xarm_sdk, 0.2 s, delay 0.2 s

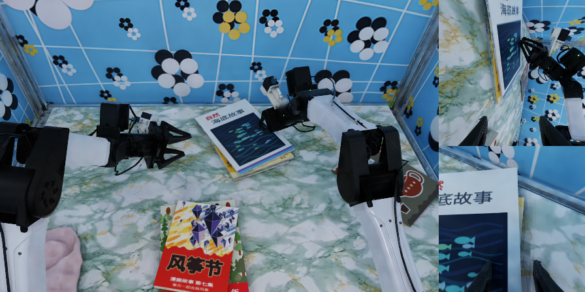R 638 -146 30, 53 37 -76, 49 -87 -8, 45. L 485 96 93, 34 -87 -36, 14 -33 93, 58. Camera -101 12 716, 68 -1 -73, -1 -100 0
right.set_servo_cartesian([637.7, -145.9, 29.8, -174.3, -39.9, 25.7])
right.set_gripper_position(408)
left.set_servo_cartesian([485.4, 96.2, 93.0, 111.3, 0.5, 21.9])
left.set_gripper_position(533)

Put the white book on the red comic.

right.set_servo_cartesian([633.0, -146.7, 17.8, -174.1, -38.4, 25.6])
right.set_gripper_position(413)
left.set_servo_cartesian([515.5, 93.9, 72.1, 113.3, 1.5, 26.8])
left.set_gripper_position(541)
